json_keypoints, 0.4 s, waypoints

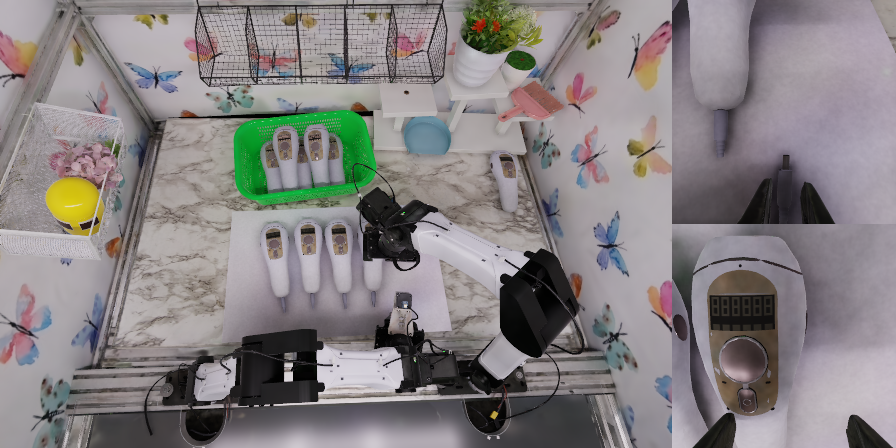R 282 -105 74, 17 0 -98, -5 -100 -1, 69. L 127 -122 37, 72 -11 -69, -13 -99 3, 21. Camera -39 40 894, 44 -3 -90, -3 -100 2
{"right": {"points": [261.3, -105.1, 192.2, 284.4, -60.0, 74.6, 280.1, -149.1, 73.4]}, "left": {"points": [40.3, -107.8, 119.6, 123.8, -142.1, 37.9, 129.2, -101.0, 36.6]}}

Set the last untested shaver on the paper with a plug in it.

{"right": {"points": [292.3, -163.1, 211.9, 322.8, -117.3, 96.1, 319.8, -207.7, 94.9]}, "left": {"points": [28.8, -109.4, 121.1, 110.7, -145.0, 38.4, 118.4, -104.4, 38.8]}}
